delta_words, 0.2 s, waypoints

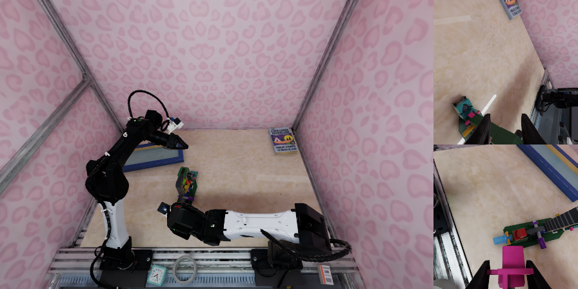R -162 705 232, -58 69 43, 44 -18 88, 40. L -165 661 539, 83 55 1, 48 -72 -51, 35. Camera 884, -1 77 64, 100 2 0

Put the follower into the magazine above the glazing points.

R right 27 up 28 away 8 tipaway 6 ccw 3 tipleft 3 close 40 L right 20 up 10 near 4 tipaway 1 cw 5 tipright 5 open 1
